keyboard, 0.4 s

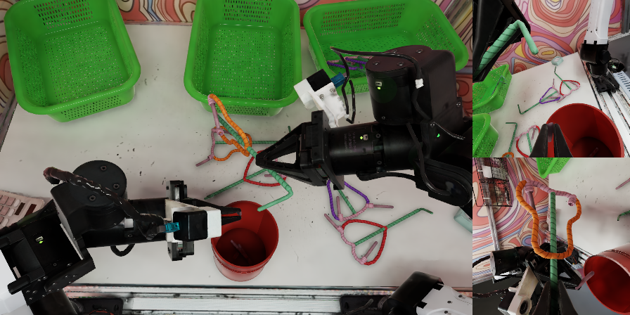R 54 394 198, -86 49 11, 50 87 3, 7. L 6 464 145, 97 22 15, 6 37 -93, 5. Camera 690, 3 89 45, 100 -3 0

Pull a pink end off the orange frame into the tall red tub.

R> d1 r2 w2 i4 q2 j1 x2 L> d5 f2 s8 k2 e1 l2 x4
